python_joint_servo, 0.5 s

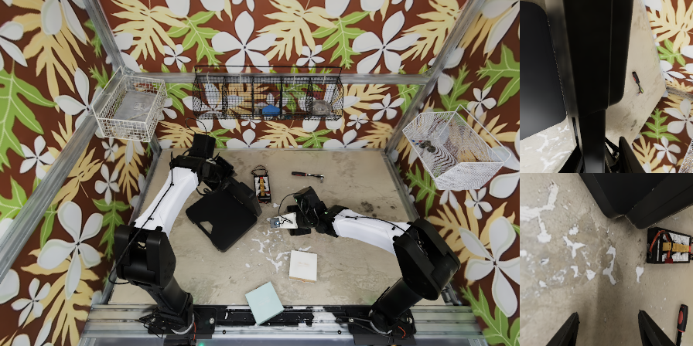R joints 38 95 55 -14 -4 -64, 314 -39 71, 41 42 -81, 86 11 49, 57. L joints -11 95 87 -47 21 -63, 406 164 209, 44 -45 -78, 55 -56 63, 31. Camera -117 67 883, 63 0 -78, 0 -100 0
right.servo_j([0.661, 1.653, 0.953, -0.237, -0.069, -1.110])
right.gripper.move(0.057)
left.servo_j([-0.195, 1.659, 1.511, -0.817, 0.369, -1.097])
left.gripper.move(0.031)

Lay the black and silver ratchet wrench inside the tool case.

right.servo_j([0.215, 2.041, 1.442, -0.319, -0.513, -1.017])
